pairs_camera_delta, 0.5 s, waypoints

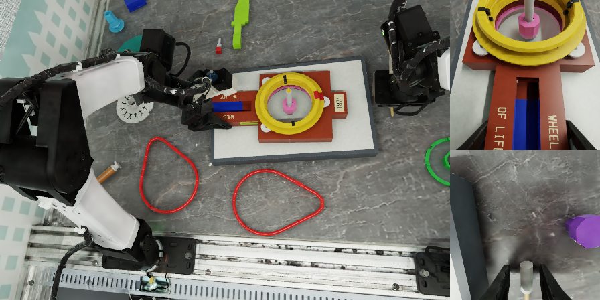R 348 -113 713, 20 5 98, 98 0 -20, 32. L 2 -91 745, 83 20 51, -4 95 -30, 72. Camera 712, -20 -31 -93

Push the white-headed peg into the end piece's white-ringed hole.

R: position x=+0 y=+0 z=+0 rotation rx=-0.2 ry=+0.1 rz=+0.6 grip=-32 | L: position x=+0 y=+0 z=+0 rotation rx=+0.2 ry=-0.3 rz=-0.2 grip=-41
